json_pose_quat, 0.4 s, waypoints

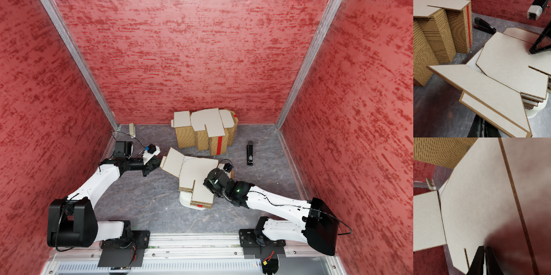R 219 -58 133, 59 45 -67, -31 -64 -70, 0. L 289 157 175, 30 -84 -45, -93 -36 5, 0. Camera -156 -41 891, 65 -2 -76, -2 -100 1
{"right": {"position": [0.219, -0.058, 0.133], "rotation": [0.328, -0.875, 0.266, -0.238], "gripper": 0.000}, "left": {"position": [0.289, 0.157, 0.175], "rotation": [0.314, 0.711, -0.470, 0.418], "gripper": 0.000}}

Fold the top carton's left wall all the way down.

{"right": {"position": [0.207, -0.071, 0.109], "rotation": [0.281, -0.897, 0.260, -0.220]}, "left": {"position": [0.288, 0.077, 0.204], "rotation": [0.252, 0.748, -0.470, 0.394]}}
